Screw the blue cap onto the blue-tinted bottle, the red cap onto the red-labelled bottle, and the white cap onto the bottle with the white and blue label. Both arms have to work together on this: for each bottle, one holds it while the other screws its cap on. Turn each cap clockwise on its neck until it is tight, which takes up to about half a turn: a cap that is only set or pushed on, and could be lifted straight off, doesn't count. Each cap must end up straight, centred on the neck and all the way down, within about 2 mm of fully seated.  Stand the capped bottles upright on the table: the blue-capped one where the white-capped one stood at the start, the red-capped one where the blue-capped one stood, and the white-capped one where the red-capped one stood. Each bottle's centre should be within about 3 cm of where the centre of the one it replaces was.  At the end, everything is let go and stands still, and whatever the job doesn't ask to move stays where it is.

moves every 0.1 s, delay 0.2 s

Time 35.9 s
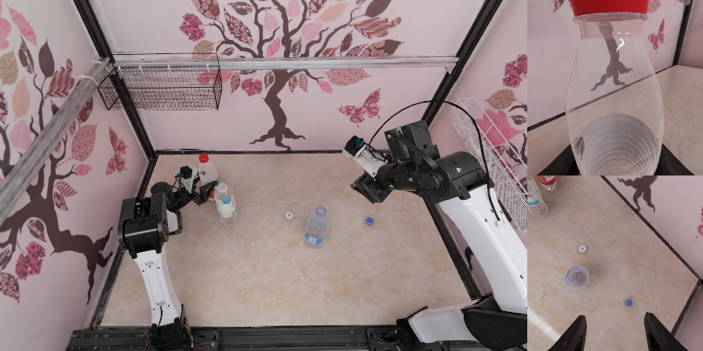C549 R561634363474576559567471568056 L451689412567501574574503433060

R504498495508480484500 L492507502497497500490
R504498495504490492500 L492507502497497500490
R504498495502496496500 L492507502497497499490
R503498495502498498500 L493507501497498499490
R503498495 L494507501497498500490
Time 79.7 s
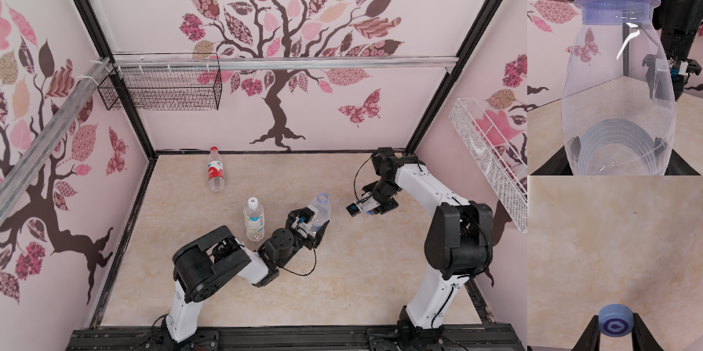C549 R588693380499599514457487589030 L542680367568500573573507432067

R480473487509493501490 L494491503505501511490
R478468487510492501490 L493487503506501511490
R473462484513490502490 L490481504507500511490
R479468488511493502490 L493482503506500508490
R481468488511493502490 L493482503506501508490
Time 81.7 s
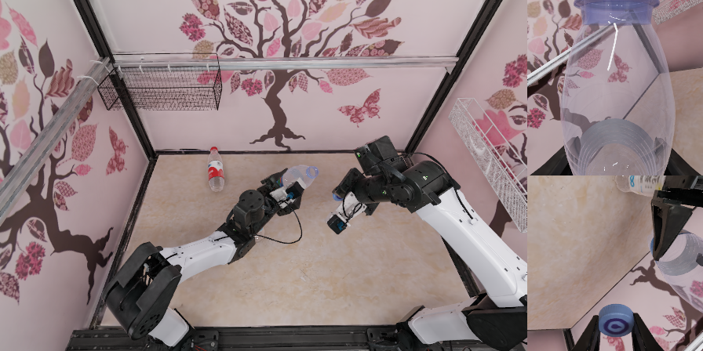C549 R547643358468580551427445542030 L521650377565498576562559449067

R478467495509494507490 L485490496505503510490
R474466496510493507490 L483489495505503509490
R465459494512490508490 L476486495506502510490
R473467495510493507490 L482488495505502507490
R473470498510493507490 L484492493504502508490
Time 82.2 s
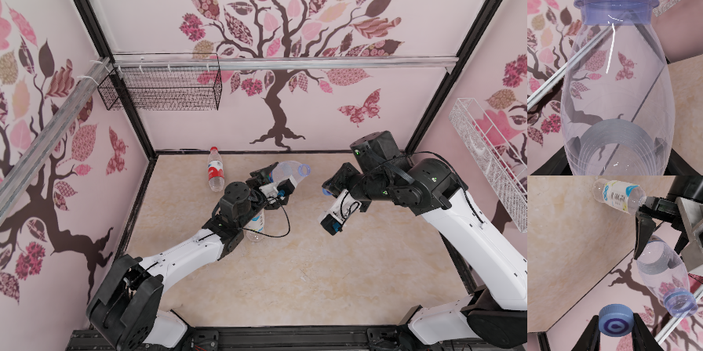C549 R537632354459574554427438528030 L513645378565500576554570453067

R473472501511493506490 L486497493503502508490
R470470501511492507490 L484498494503502508490
R471469502511493508490 L485498493503502507490
R478472502510495507490 L490501493501502506490
R481476503509496507490 L492504493500502505490
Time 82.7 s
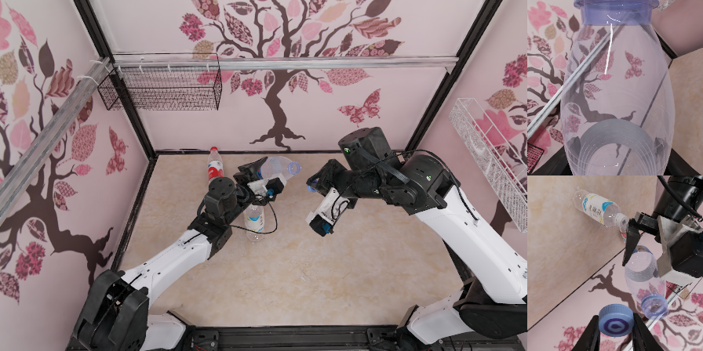C549 R527626353451569553426435516030 L506640378565499576549577460067

R482480505508497507490 L493506494499502505490
R483482506508497507490 L492506495499501505490
R483482506508497507490 L492506494499501504490
R483482505507497507490 L493506494499501504490
R484483504507498506490 L493506494499501504490
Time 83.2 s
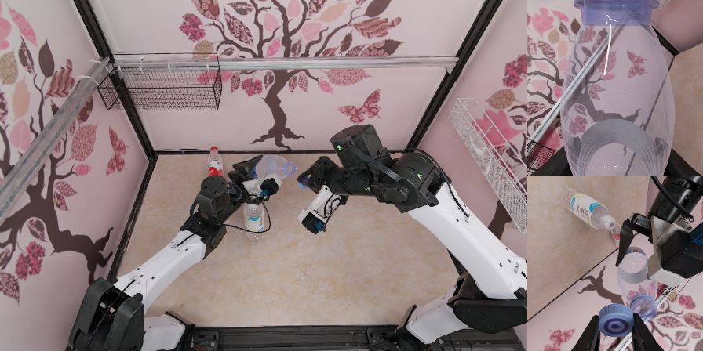C549 R523624354447566554426433510030 L503638377565499576546580462067

R483484504507498506490 L493506494499501504490
R486482503507498507490 L494507494498501503490
R489480503506499507490 L496508495498501503490
R492481502506499507490 L498509495497501502490
R493482502506499506490 L499509495497501502490
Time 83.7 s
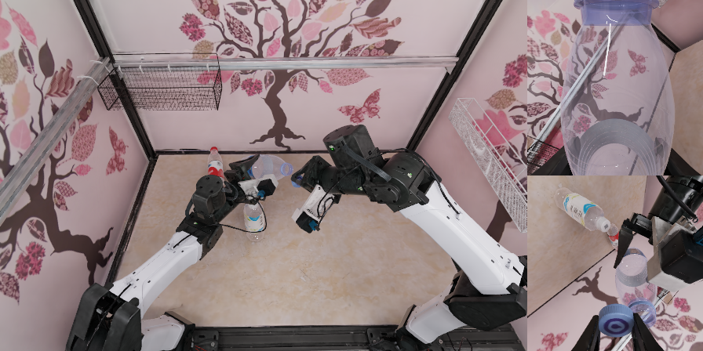C549 R519625355446565553427433507030 L500637377565499576544582464067

R493482501505499506490 L498508496497501502490
R494483501505500506490 L498508496497501502490
R495484501505500505490 L499507496
R496488500504500504490 L499505497
R499491500502500503490 L500503499
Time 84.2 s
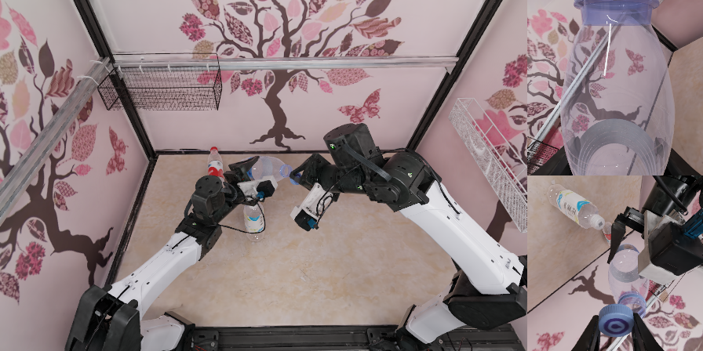C549 R518623355444562555428431505030 L500639376566501575543582462067

R501494499
R502496499
R502498499
R502498499
R502498499
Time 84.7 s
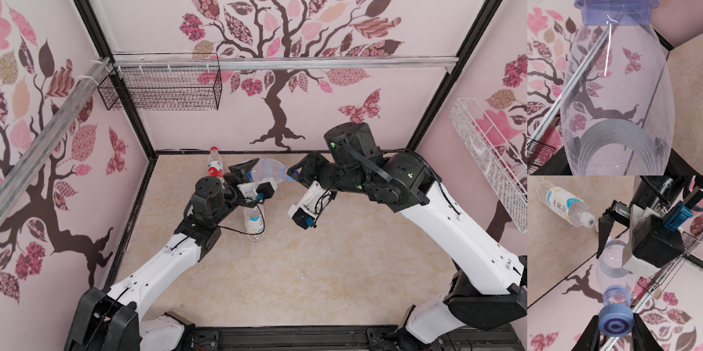C549 R516621356442559556430429503030 L500640376566502575542582461067

R502499499
R502500499
R502501499
R501502499
R500503500
R500503500
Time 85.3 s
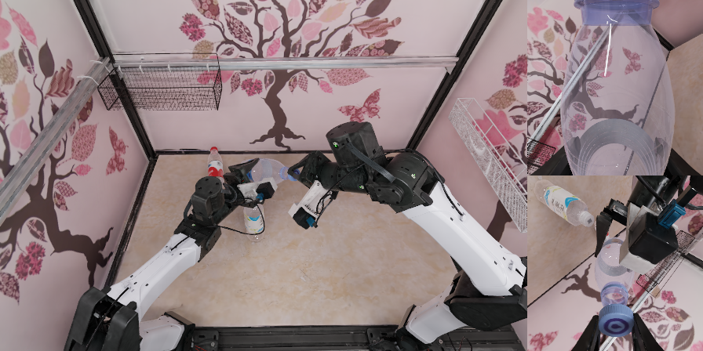C549 R517619355441558556431428503030 L500640376566502575542582461067

R500503500
R500505503499500499506
R499507506
R496508507
R493510508
R492512509
R491513511
R490514511
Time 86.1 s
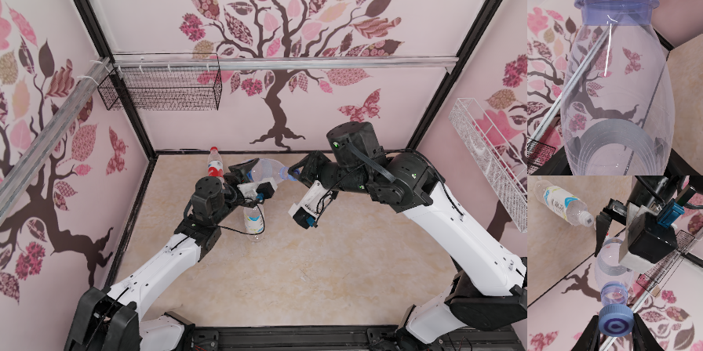C549 R517619355441558556431428503031 L500640376566502575542582461067

R490513511
R490514511
R489514512
R488516513
R488516513
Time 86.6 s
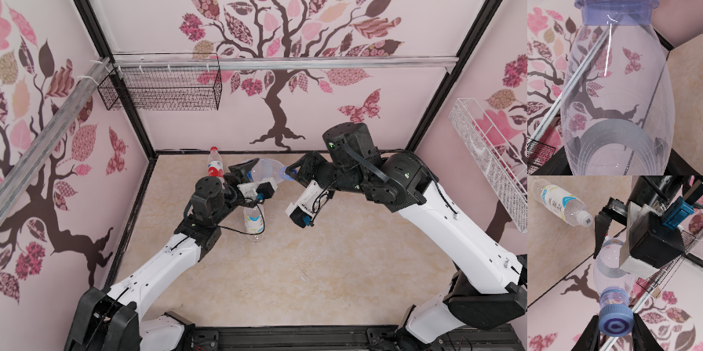C549 R515621357441558556431428503031 L500640376566502575542582461067

R488517513
R487517513
R487517511498499499500 L501499499
R488515509498500500500 L501499499
R491514507493504504500 L502499499
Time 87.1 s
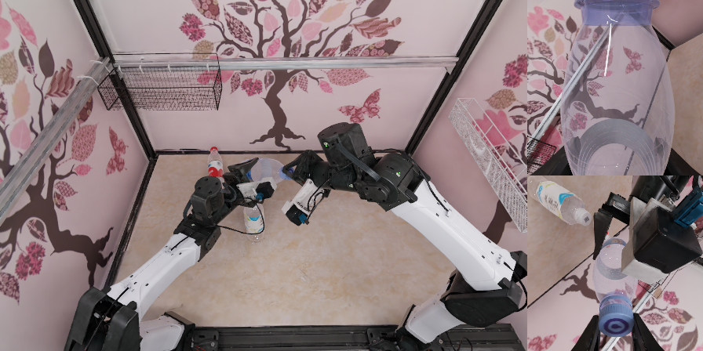C549 R514623359442558557431428503031 L499640376566502576542582461067

R491514506487509509500 L502499499
R492514505483513512500 L502499498
R492514505481515514500 L502498498
R492514505480516515500 L502499499
R493513505480516516500 L501499499
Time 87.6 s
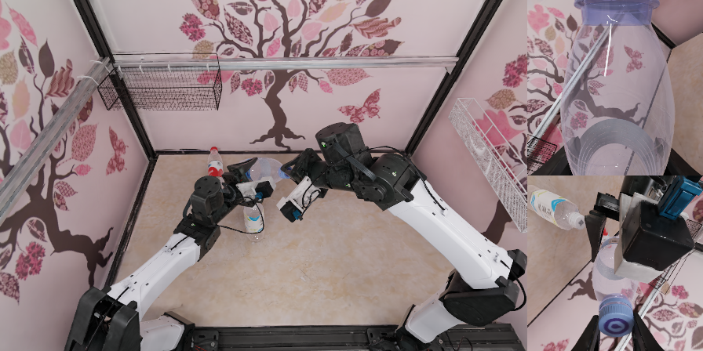C549 R513623360442557557439422516031 L499640376565502576542582462067

R493513504480516516500
R493513504480516516500
R493512504479517517500
R493512503479517517500
R493512503479517517500
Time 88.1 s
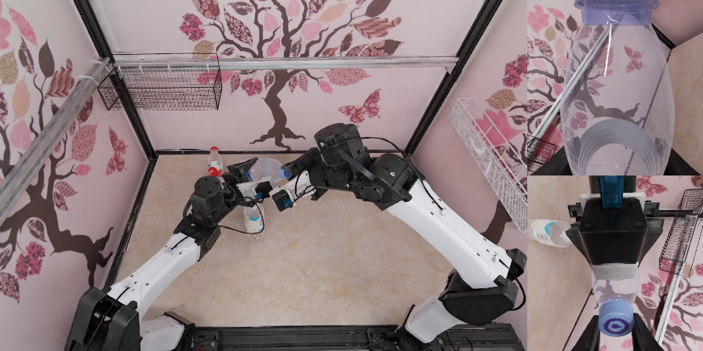C549 R513624361442558557461418543031 L499640376565502576542582462067

R493512503479517517500 L501499499
R494512504479517517500 L501499499
R494511504480517517500 L501499499
R494511503480516516500 L501499499
R493511503480516517500 L501498499
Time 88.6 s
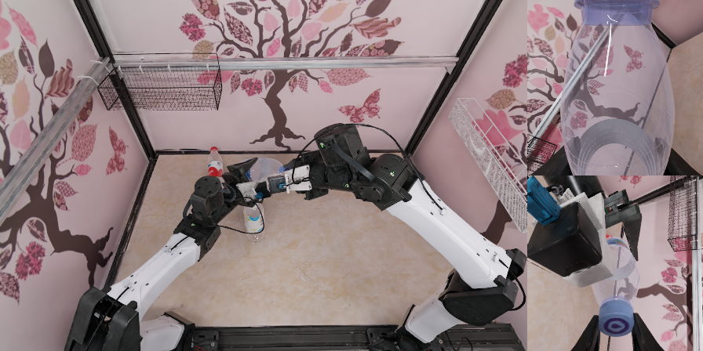C549 R514624361442558557490425566031 L499640376565502576542582461067

R493510503480517517500 L501498499
R493510503479517517500 L501498499
R493510503480517517500 L501497499
R494510504480517517500 L501497499
R494510504480517517500 L501497499
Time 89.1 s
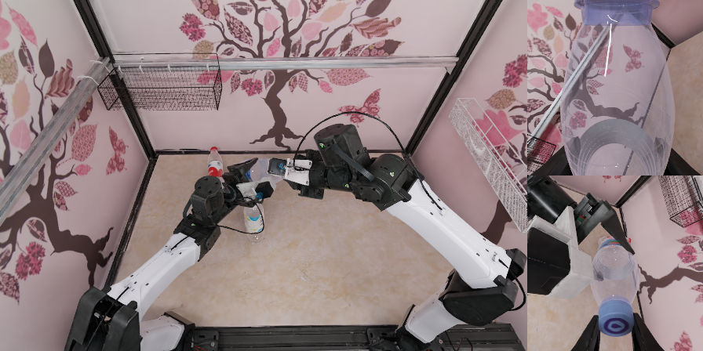C549 R514625361442558557519442579031 L499640376565503576542582461067

R494510504480518517500 L501497499
R494510504480518517500 L501498499
R494510504480518517500 L501498499
R494510505480518517500 L500498499
R494510505480518517500 L500498500
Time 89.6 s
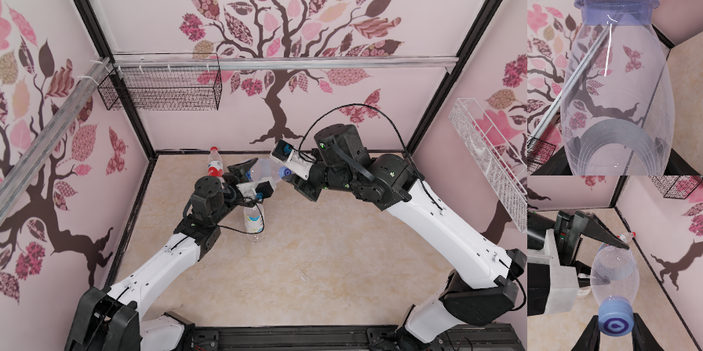C549 R514625361442559556546467582031 L499640376565503576542582461067

R494510505480518517500 L500498500
R494510505479518517500 L500498500
R494510505479518517500 L500498500
R494509505478520519500 L500497500
R492508505478521521500 L499496501
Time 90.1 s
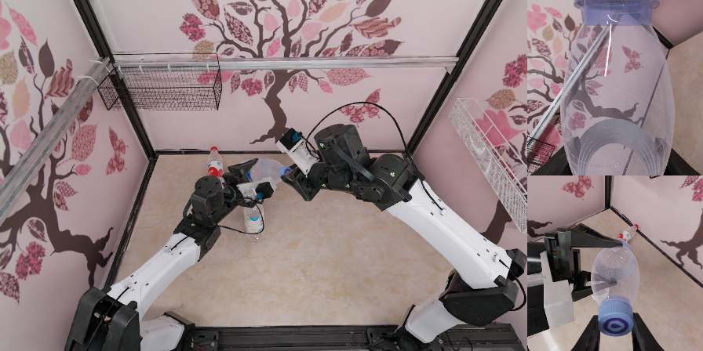C549 R514626360441559556563491577031 L499641376566503575542582460067

R492507506477522521500 L499496501
R492507507478521521500 L499496501
R493507507478521520500 L499496501
R496503504480519519500 L499496501
R499500500482518517500 L499496501
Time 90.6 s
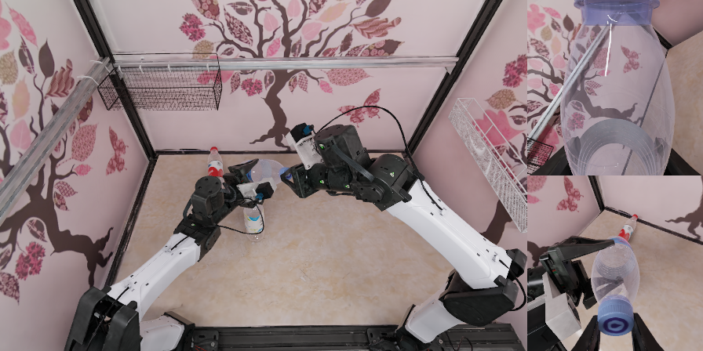C549 R514626359442560555578521559031 L499641376566504575541582460067

R499500500472528527500 L499496501
R499500501461538536500 L498496501
R499501503453547544500 L497496502
R498501504449550548500 L497498501
R498501504446553551500 L497498502
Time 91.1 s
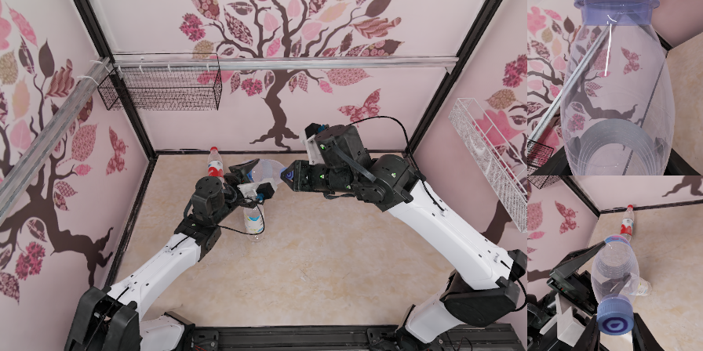C549 R514626358441560554580554527031 L500640375567503574541582460067

R498502505444555552500 L497498502
R504499501458542538500 L497499502
R509495497471530526500 L497499502
R510496497482519515500 L497499502
R510499497489512507500 L497501502
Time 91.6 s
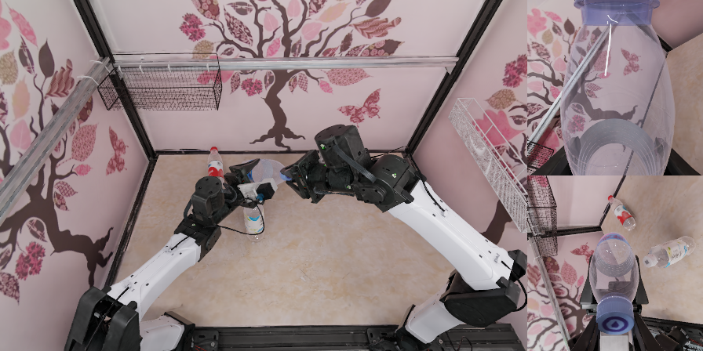C549 R513625357439558554539581456031 L500640375567502574541582460067

R509502499493508503500 L497504502
R508503500495506501500 L497505502
R508503500496505500500 L497505502
R508503500496505500500 L497505502
R508503500496505500500 L497505502
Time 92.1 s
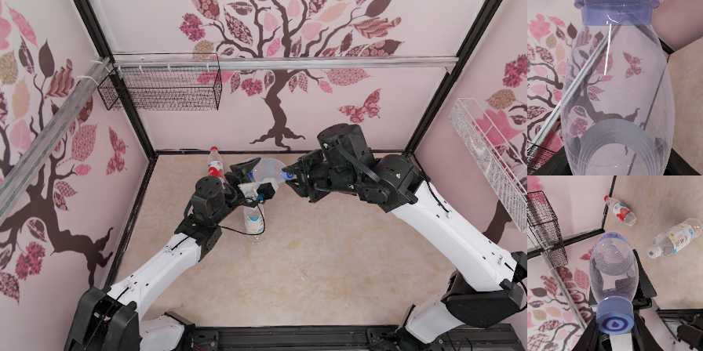C549 R513624356438557554527580446030 L501639375568500574541583462067

R507503500497504500500 L496504502
R507502500498504499500 L496503503
R506501501499503499500 L496502503
R506500501 L495502503500497500490
R505499501 L495501503500497500490
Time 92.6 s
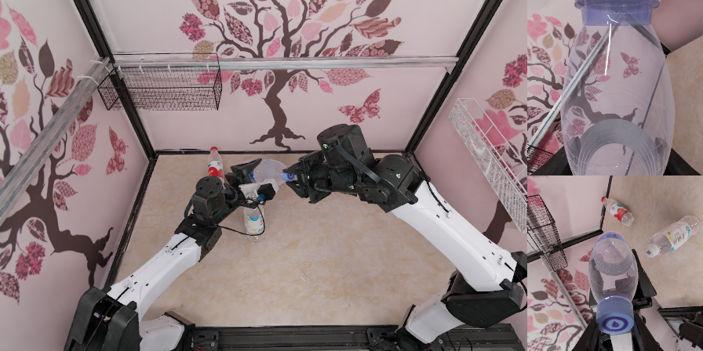C549 R513624356439559553525578443030 L501639375569502573540582460067

R505499501 L495501503500497500490
R504499501 L495501503
R504499501 L496501503
R504499501 L496501503
R504499501 L496501503
R504499501 L496501503
R504499501 L496501503
R503499501 L496501503
R503499501 L496501503
R503498501 L496501503
R503499501 L496501503
R503498501 L496501503
R503499501 L496501503
R503499501501501499527 L496501503
R503499501501501499527 L496502503
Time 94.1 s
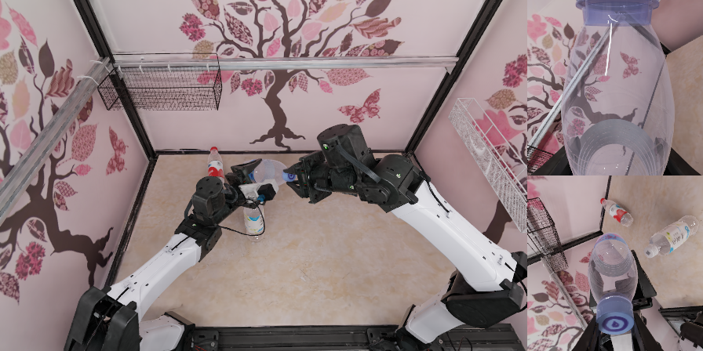C549 R513625356440559554524578442030 L502639374569502573540583460067

R500499500502498499516 L499502500
R487499500503493501500 L513506491498508500490
R480500501503491501500 L519510488497511501490
R480501501503491501500 L518510489497511502490
R486497498502493501500 L517510490497510502490
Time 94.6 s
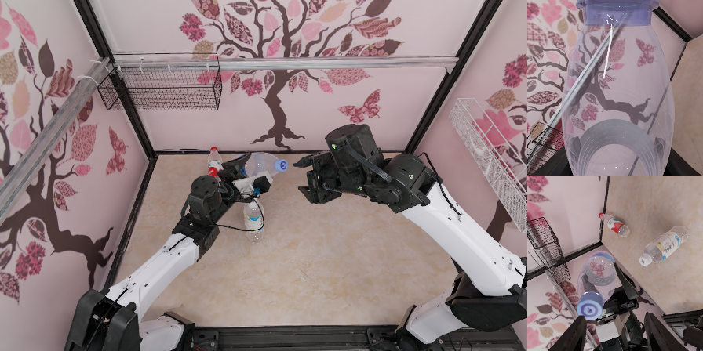C549 R520624356446561557521576438056 L495637379558499581547582468067

R495493494502495501500 L514510491497509502490
R513490490504495496500 L501514497494507499490
R527488488507494492500 L488519503491506495490
R541494490508495488500 L476524508488505492490
R549498493508497485500 L468524512487503489490
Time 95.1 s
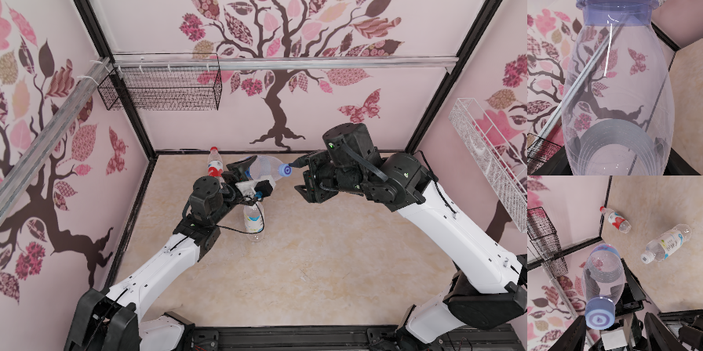C549 R518624355443561555526577442056 L498638376565500576544581462067

R551506497506498484500 L470521511488504488490
R548517501503499482500 L471521510489505487490
R547524504501499481500 L471522509489506487490
R546525504500499481500 L470524509489506487490
R533517500500498486500 L480516505492506490490
